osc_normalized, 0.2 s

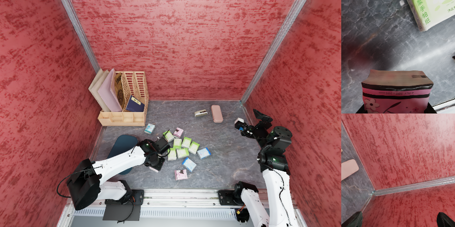R 300 -332 340, 99 6 -11, 13 -29 95, 82. L 155 141 81, 12 -6 -99, -42 -91 1, 46. Camera -120 59 879, 63 0 -77, 1 -100 0

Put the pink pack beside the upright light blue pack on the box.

[0.000, 0.000, 0.000, 0.000, 0.000, 0.000, -0.83, 0.063, 0.128, 0.032, -0.001, -0.001, 0.046, 0.08]
